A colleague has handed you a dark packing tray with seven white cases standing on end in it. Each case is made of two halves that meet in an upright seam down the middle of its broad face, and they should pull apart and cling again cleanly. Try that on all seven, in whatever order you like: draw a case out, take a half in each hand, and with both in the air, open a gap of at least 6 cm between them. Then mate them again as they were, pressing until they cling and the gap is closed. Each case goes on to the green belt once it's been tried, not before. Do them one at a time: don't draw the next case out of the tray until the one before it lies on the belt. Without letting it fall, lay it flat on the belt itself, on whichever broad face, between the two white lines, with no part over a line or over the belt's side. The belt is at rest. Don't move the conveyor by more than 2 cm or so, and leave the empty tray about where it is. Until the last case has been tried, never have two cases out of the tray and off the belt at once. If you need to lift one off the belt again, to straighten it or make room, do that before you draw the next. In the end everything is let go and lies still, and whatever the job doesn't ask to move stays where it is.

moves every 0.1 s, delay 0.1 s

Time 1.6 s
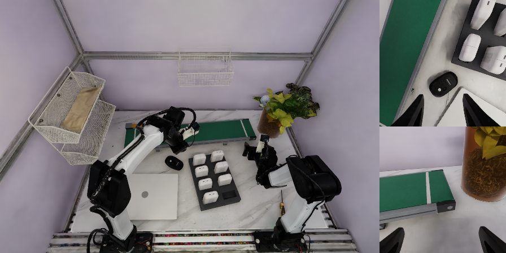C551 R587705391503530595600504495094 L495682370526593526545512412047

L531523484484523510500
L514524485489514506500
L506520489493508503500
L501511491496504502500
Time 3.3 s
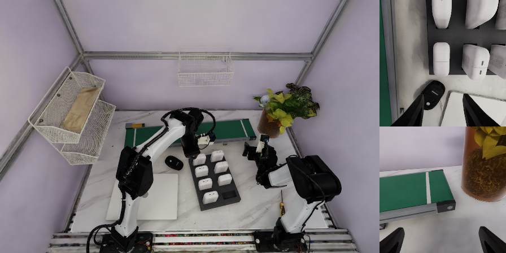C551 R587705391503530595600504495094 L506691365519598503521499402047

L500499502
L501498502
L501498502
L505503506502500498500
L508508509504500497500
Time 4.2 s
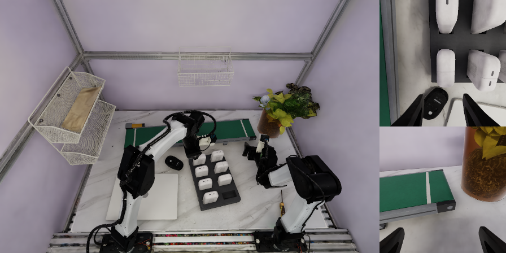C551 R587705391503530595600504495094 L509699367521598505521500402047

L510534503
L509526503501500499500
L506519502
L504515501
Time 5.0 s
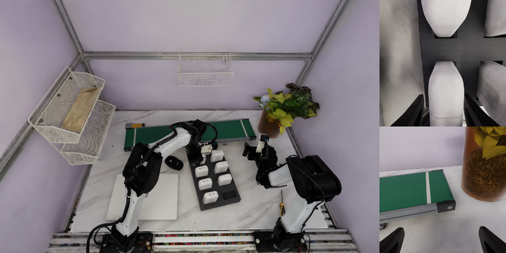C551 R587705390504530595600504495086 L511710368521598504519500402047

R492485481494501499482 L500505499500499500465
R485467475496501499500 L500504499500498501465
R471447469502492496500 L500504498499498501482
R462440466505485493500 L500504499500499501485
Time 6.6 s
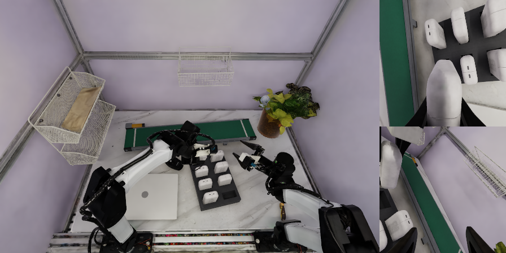C551 R553673363423504564538423551061 L510683357542584535498540408027

R469483477543468480500 L519438497565532473490
R470484481540472483500 L519431493567533472490
R472487485533478486500 L516426492567532472490
R471492486527483489500 L512423491566529472490
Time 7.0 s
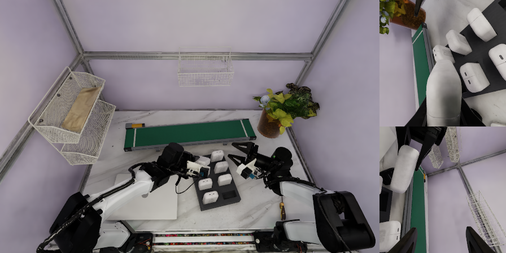C551 R544669358408501539510403524061 L511683351569553549485577439027

R476494490519489492500 L507426494559523475490
R479497493513493495500 L505430493553519478490
R487499497507496497500 L503444496540512484490
R493499499504498498500 L500461499529507489490
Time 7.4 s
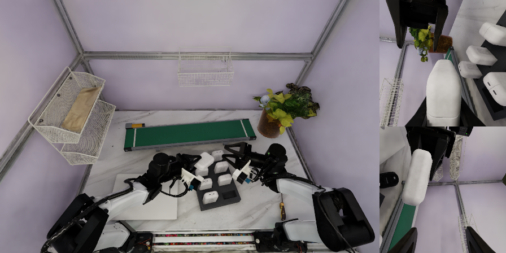C551 R536667354404501527500400504061 L513675349587515546492598482027

R497499502 L498468500520504493490
R497498502 L497471502515501494490
R497498502 L497472502512500495490
R498498502 L497475502511500495490
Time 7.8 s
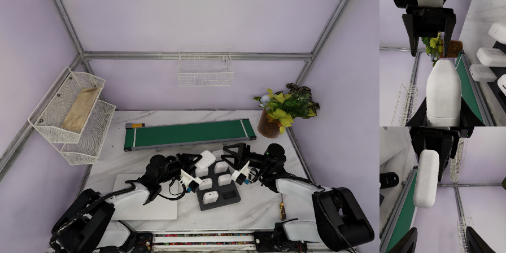C551 R536667354404501527499400502061 L513673349589509544494599491027

R498498502 L497477502510500495490
L496477502509499495490
L497481502507499496490
L498486501505499498490
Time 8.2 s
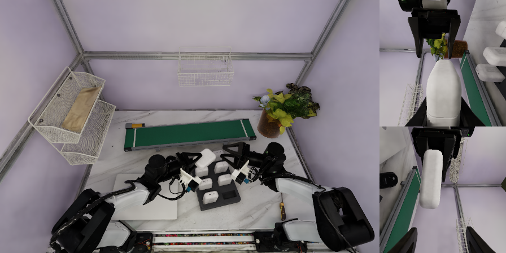C551 R536666354403501526499400502061 L513670349590505544497600496027

L498490501504499498490
L499493501
L499497501
hold
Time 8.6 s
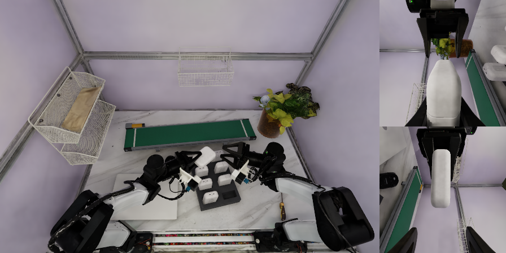C551 R535666354404502526499400502061 L512667349590501544499600500027

hold
hold
R495500501500501500500
R490500501500503500500
R480500498
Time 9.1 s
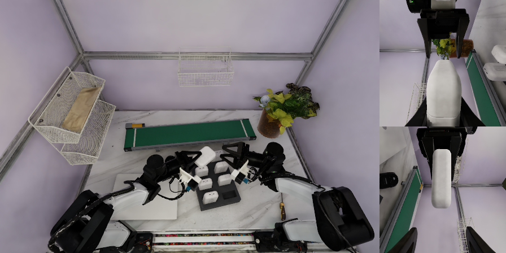C551 R534666354404502526499400502061 L512667349590501544499600500027

R473500495
R470500491500502500500
R471500490500502500500
R479500492500502500492
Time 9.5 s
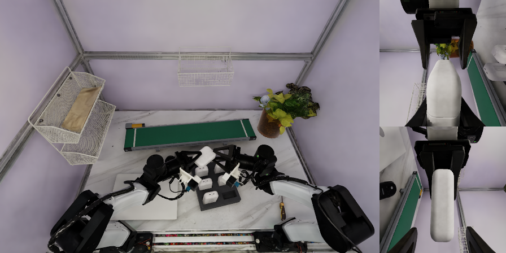C551 R525667350403502525499400502061 L512667349590501544499600500027

R486499495500501500492
R494499499501501500489
R498499500501501500493
R500499501501501500462
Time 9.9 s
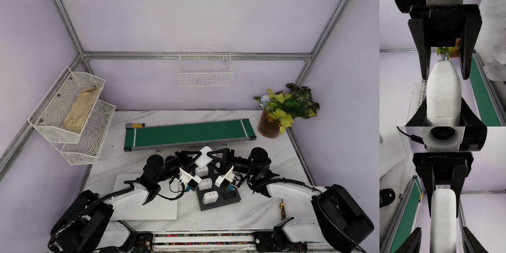C551 R520667348403502524498400502047 L512667349590501544499600500027

R500499500500500500465
R500499500500500500482
R500500500500500500485
R500500500500500500485 L495499505499499500490
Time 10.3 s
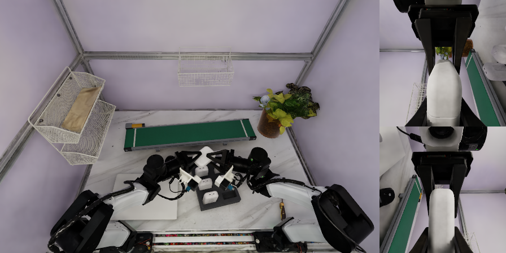C551 R520667348403502525498400502028 L512667349589501545499600500027

R500500500500500500485 L491499510500497500490
L479500520499492500490
L469500530499487500490
R502500500 L458500539499482500490
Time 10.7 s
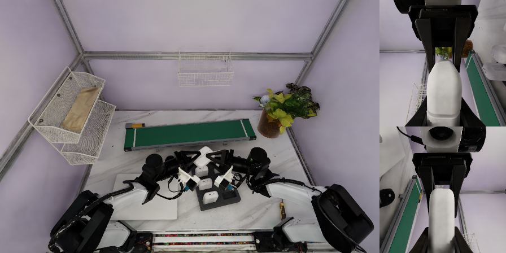C551 R519666348403502524498400502028 L510667350590501544499600500027

R503501500 L451500545499478500490
R503500500 L467501528499486500490
R502500499 L479501518499491500490
R501500498 L490501509499495500490
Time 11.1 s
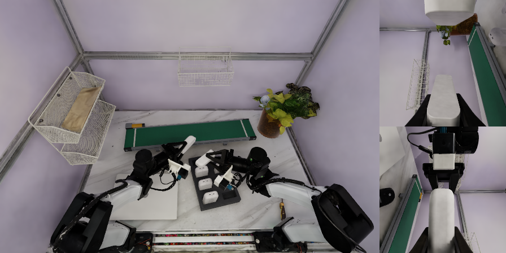C551 R519667348403503525498400503028 L496667362579501561499600500027

R501500497 L495501505
R501500498 L498501503
L499501503
R500498499 L499501503
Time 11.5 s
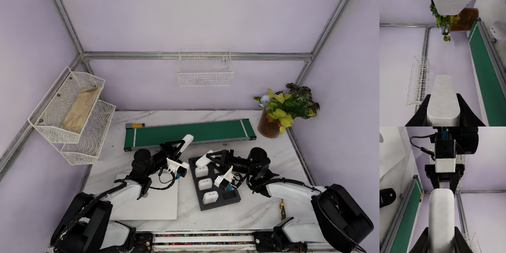C551 R519667348403503525498400503028 L495667363578501562499600500027

R500498499 L499501503
R500498499 L499501502
R500498500 L499501502
R500497500 L500501502
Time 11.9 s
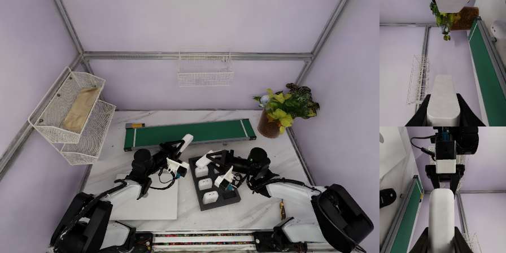C551 R519667348403503525498400503028 L495667363578501563499600500027

R500498500 L500501501
hold
hold
hold
